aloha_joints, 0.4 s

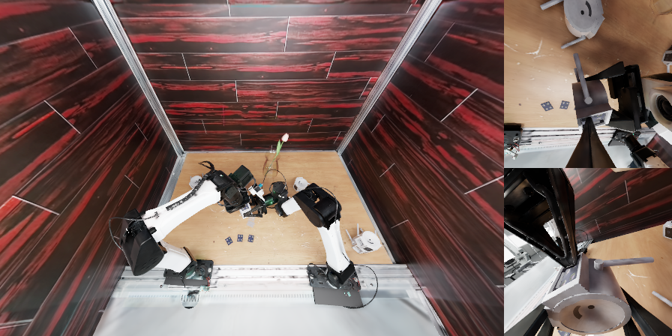R joints 36 130 56 76 -80 28, 240 77 109, -44 90 -1, 81 39 -43, 72. L joints -41 87 75 -64 4 -65, 232 90 162, 14 -20 -97, 37 -90 24, 0. Camera -58 26 795, 63 4 -78, 5 -100 -1
[-0.718, 1.519, 1.310, -1.120, 0.064, -1.129, 0.00, 0.624, 2.265, 0.980, 1.328, -1.395, 0.484, 0.76]

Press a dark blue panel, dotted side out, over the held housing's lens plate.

[-0.717, 1.497, 1.246, -0.992, 0.062, -1.135, 0.00, 0.623, 2.242, 0.981, 1.295, -1.392, 0.447, 0.33]
